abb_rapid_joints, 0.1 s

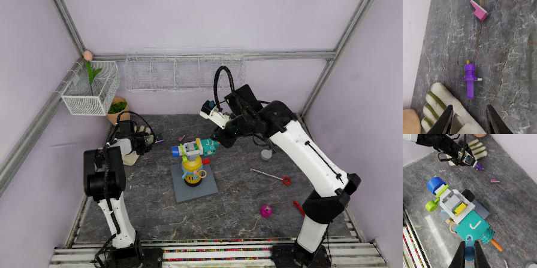R joints 42 105 128 -73 -10 -13, 315 13 346, 34 54 -77, 84 -54 -1, 13. L joints 8 117 75 -11 21 81, 505 313 65, 61 -29 -74, -79 -26 -55, 38. Camera -110 67 878, 63 -2 -77, -2 -100 0
T_ROB_R: MoveAbsJ [41.9,105.4,127.7,-73.3,-9.6,-13.0], vmax, fine, tool0;
T_ROB_R: g_MoveTo 12.8;
T_ROB_L: MoveAbsJ [8.0,116.7,74.9,-10.5,21.0,81.2], vmax, fine, tool0;
T_ROB_L: g_MoveTo 37.7;

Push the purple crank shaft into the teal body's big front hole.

T_ROB_R: MoveAbsJ [41.8,105.5,127.5,-73.2,-9.6,-13.1], vmax, fine, tool0;
T_ROB_R: g_MoveTo 9.8;
T_ROB_L: MoveAbsJ [7.4,117.7,75.3,-9.7,20.6,80.7], vmax, fine, tool0;
T_ROB_L: g_MoveTo 36.5;
